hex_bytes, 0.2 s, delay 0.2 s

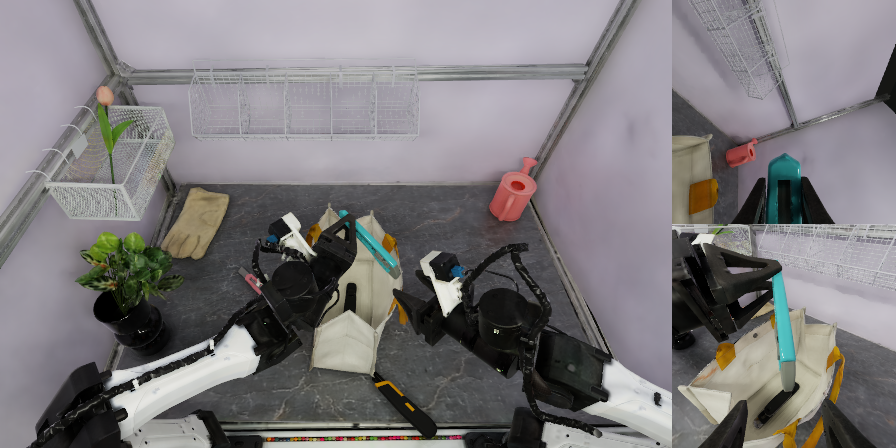R 127 556 320, -62 27 74, 77 0 64, 53. L 20 518 424, 40 -11 91, 26 -94 -23, 24. Camera 866, 0 77 63, 100 0 0

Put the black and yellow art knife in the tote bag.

8028018048008008006A8800800800800800800FFF
